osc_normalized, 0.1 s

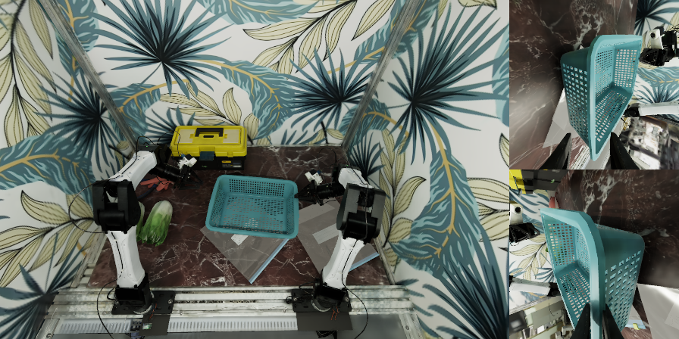R 355 -256 112, 9 86 -51, -7 -50 -86, 13. L 395 151 146, -9 -84 -53, -6 -53 85, 37. Camera -109 -63 883, 62 -2 -79, -1 -100 1

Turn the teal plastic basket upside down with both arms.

[0.000, 0.000, 0.000, 0.000, 0.000, 0.000, 0.87, 0.000, 0.000, 0.000, 0.000, 0.000, 0.000, 0.22]
